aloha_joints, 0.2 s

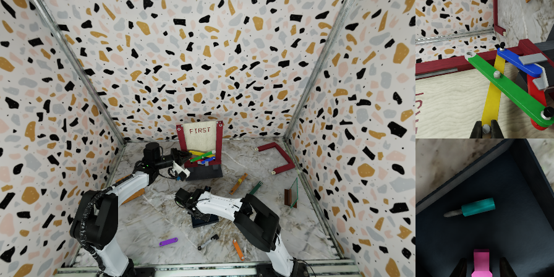R joints 57 121 85 -51 11 79, 245 13 18, 20 -7 -98, -37 -93 -1, 31. L joints -14 106 69 17 48 111, 453 67 216, 43 -88 -22, -2 24 -97, 8. Camera -43 -27 865, 68 0 -73, -2 -100 -2
[-0.236, 1.844, 1.196, 0.295, 0.846, 1.934, 0.09, 0.992, 2.104, 1.476, -0.888, 0.197, 1.375, 0.33]

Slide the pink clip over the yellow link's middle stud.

[-0.236, 1.844, 1.196, 0.295, 0.846, 1.934, 0.00, 0.985, 2.107, 1.471, -0.875, 0.198, 1.364, 0.34]
